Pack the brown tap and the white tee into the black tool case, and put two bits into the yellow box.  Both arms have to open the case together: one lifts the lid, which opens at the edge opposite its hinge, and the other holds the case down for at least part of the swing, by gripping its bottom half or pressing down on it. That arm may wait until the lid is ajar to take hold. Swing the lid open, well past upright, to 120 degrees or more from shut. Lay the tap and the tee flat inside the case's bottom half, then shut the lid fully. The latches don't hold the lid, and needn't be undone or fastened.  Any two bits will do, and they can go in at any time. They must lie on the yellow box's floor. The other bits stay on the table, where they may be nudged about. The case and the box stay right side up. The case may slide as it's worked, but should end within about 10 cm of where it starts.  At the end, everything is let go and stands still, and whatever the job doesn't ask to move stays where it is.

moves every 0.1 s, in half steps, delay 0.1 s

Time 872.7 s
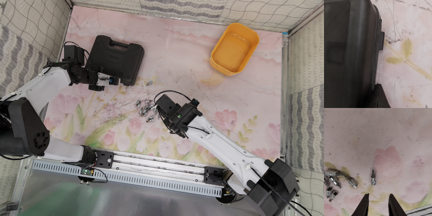C580 R515669260498600500578502437028 L442679313546587517485526405002

L504494580525498502500
L503494574525498502500
L503494568525498502500
L503494568525500502500
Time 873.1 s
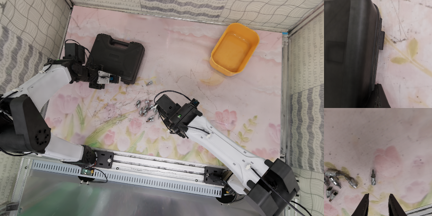C580 R515669260498600500578502437028 L442679314546587517485526405002

L503494568525500502500
L502492564525500502500
L498492555525498502500
L499492547523498503500
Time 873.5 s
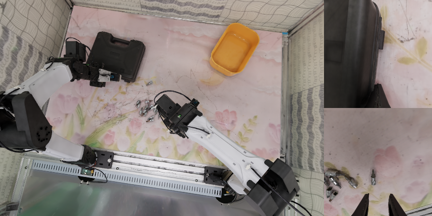C580 R515669260498600500578502437028 L442680317546587519485528405002

L499492543521500503500
L499492535516500501500
L500494526512500500500
L499494518508500501500
